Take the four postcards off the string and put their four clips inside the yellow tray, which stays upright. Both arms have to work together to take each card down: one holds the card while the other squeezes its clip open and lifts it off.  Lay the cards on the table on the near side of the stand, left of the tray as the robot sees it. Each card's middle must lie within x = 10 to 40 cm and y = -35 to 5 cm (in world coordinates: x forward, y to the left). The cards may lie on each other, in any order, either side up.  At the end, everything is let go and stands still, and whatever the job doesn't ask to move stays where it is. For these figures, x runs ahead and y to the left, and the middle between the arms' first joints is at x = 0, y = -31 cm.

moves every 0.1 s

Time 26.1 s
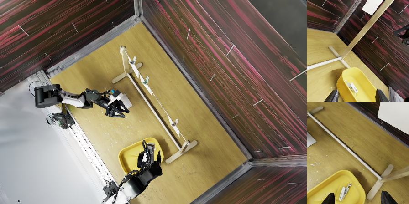C577 R499842271525563573597486479054 L464870319588495453460437433044

R507467510508489495500 L540475492512498483500
R507466511508489495500 L541475492512498482500
R507468511508489496500 L539477491511498483500
R508468511508489495500 L540479491511498484500
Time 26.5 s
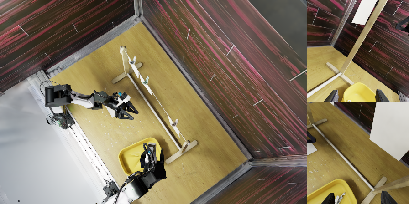C577 R502832273522556580597482485054 L477865316586486451451452427044

R508468511509489495500 L540480491512499484500
R508469511508490496500 L539481492511499485500
R509468513508490496500 L540482491511499484500
R510467514508489495500 L541484489511500484500
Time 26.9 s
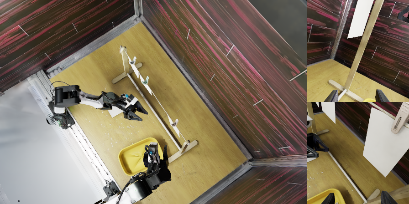C577 R506821275519547586597476491054 L489859313583478449444468423044

R510471513508490496500 L538486489510501486500
R511471514508490496500 L538486489510502485500
R512470515508490496500 L538486489510504484500
R511473515507491497500 L534489490508504486500
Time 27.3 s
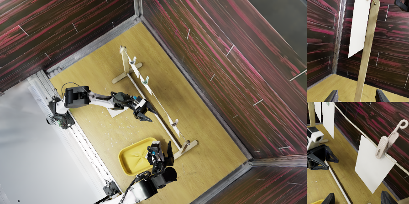C577 R510810279515539591595470497054 L502854312577470444439486422044

R510479514506492498500 L530493490507505488500
R509485513504493499500 L526494491506506489500
R509487513504494499500 L525493492505506489500
R509490511503495500500 L521496494504505491500
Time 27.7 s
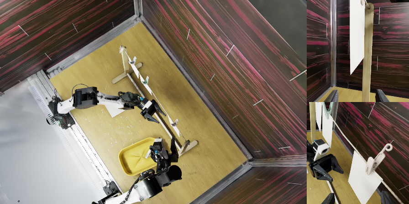C577 R513804282511533594594466501054 L510850309569463438433499426044

R506497508502496501500 L513501495503503496500
R505498508501497501500 L511501496502503497500
R505500508501497502500 L512501497501504497500
R507499508501497501500 L514501498501504496500
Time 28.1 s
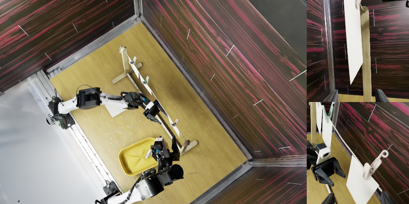C577 R513802283510532594594466502054 L513848308564461434430507429044

R507500509501497502500 L514504500501504497500
R507501509 L513505501500504498500
R506500509501498501500 L513503503499504499500
R506501508 L512504503499503500500
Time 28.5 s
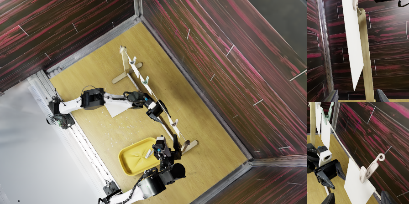C577 R515801284509531595594465503054 L515847307558458430428513432044

R505501506 L510505503
R505501506 L508507502498501503500
R505503506 L507507502498500503500
R504504506 L507508502498500503500
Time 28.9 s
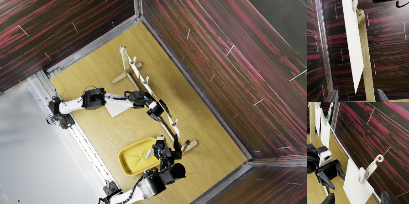C577 R515800284509530595593465502054 L516847307557458429427514433044

R505504505 L507508503498500503500
R504503505 L508508503498500504500
R502501504 L507507503498500504500
R500499502 L505505502498500503500
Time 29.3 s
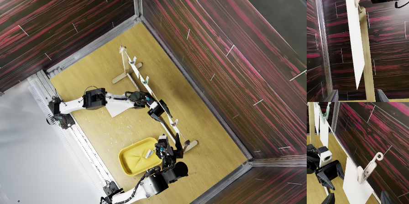C577 R517802285508531595594466503054 L517848307557458429426512433044

R498497501 L503502502
R498497501 L502501501
R499498501 L502500501
hold
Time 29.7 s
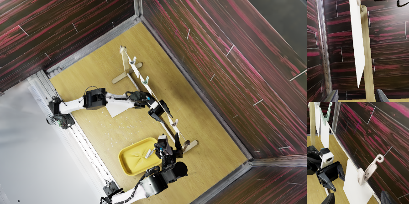C577 R516801285508531595594466503054 L517849308557458429426511434044

hold
hold
hold
hold
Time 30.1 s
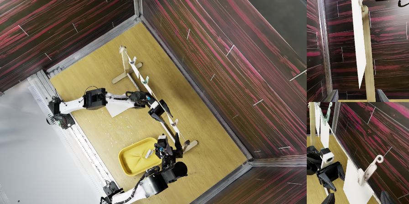C577 R516801285508530595594466503054 L518849308558458430426510433044

hold
R503503510 L504495494500502500500
R506506519 L508490488500505499500
R507506518 L507491488500505500500
R511507517 L507494485499507501500
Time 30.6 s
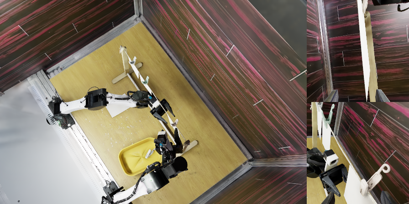C577 R516802291504530595594467506054 L520845308556456430426512434044

R513506515499503500500 L506497483500508503500
R511503513499503499500 L506499482500508502500
R510503512499503499500 L504500481501508503500
R510503510499503499500 L503500482501508503500
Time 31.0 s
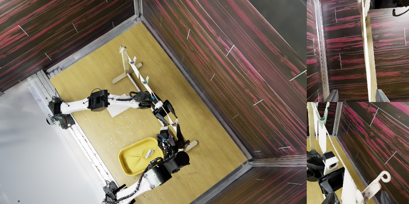C577 R518803295504530595594467506054 L523843306552455428423512437044

R509503509499503499500 L503500483501507503500
R508502508499503499500 L502501485501506503500
R508503507499503499500 L502502485501506503470
R508503507499503499500 L502501485501506502470
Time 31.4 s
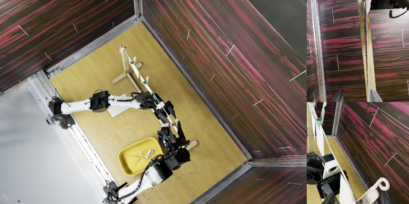C577 R519804298504530595594467506054 L524841304550454426421511440023

R508503508499503499500 L502501485501507502484
R508503507499503499500 L502502485501506502500
R507502504499503499500 L501504487501505503500
R507502501499503499500 L500506488501504504500
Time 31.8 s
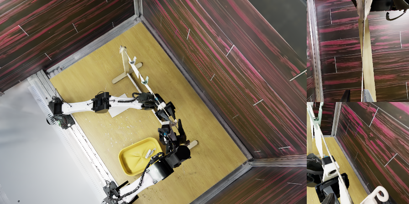C577 R520804300504530595594467506054 L525840303548454425420511442015

R506501499499503499500 L499506489501504503500
R505502499499503500500 L498505490502503502500
R505502499499503500500 L498505490502503502500
R505503499499503500500 L498505490502503502500
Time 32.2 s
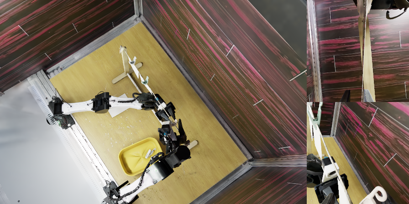C577 R520804300505530595594466506054 L525841302548454425419510442015

R505502500 L498504491501503502500
R504502500 L499502494
R502502500 L499499498
R501502500 L499498501
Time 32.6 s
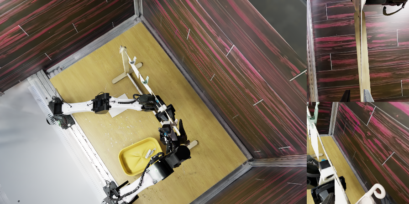C577 R521804300507531595594466504054 L524842299546456423417510445015

R501502500 L500498502
L500498502
L499497502
L499497502
L499497501
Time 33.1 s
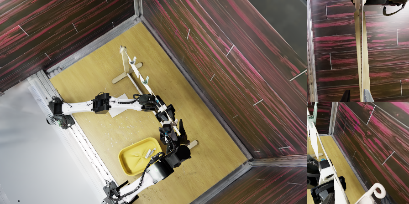C577 R521805300507531595594466504054 L524842299546456423417509445015

L499497500
L499497500
L499497500
R499499499500500500492 L499497501500499499486
R499499499500500500492 L499497500500500499486
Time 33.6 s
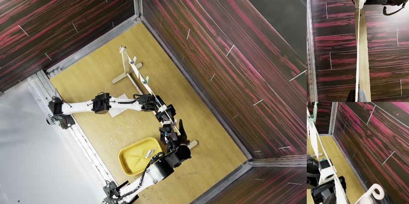C577 R521805300507531595594466504050 L524843299546456423417509445002

R499499499500500500495 L499496500
L500496500
L500496500
L500496501
R499499500500500500465 L500496501
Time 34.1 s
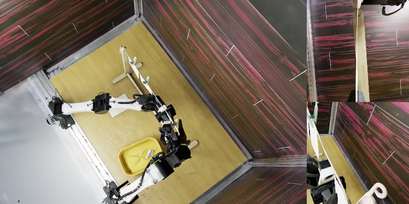C577 R521805300507531595594466504040 L524842299546457423417509445001

R499499500500500500465 L500497501
R499500499500500500481 L499497500
R501502499499501500492 L498497500
R501502499499501500492 L498498500
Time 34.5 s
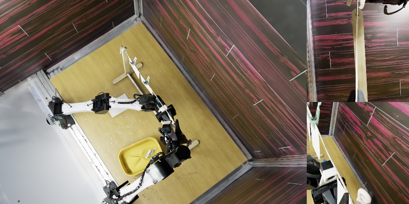C577 R521804301507530595594466504021 L525842299547457423417508445001

R500502499499501500492 L498497501500499497500
R501502499500506500490 L498497501500499497500
R501502499501511500490 L498498501
R501498499501515501490 L497497500500499497500
R503496500501518502490 L498497501
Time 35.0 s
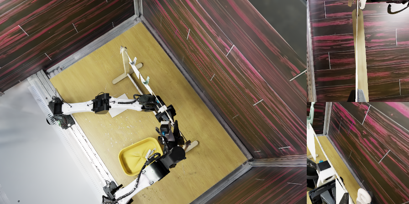C577 R520804300515529594594465496021 L524842299546457422417509446001

R505495501502517502490 L499498502
R506493501502517501490 L500499502
R505488501502515501490 L500501502
R505484500503513500490 L501503502
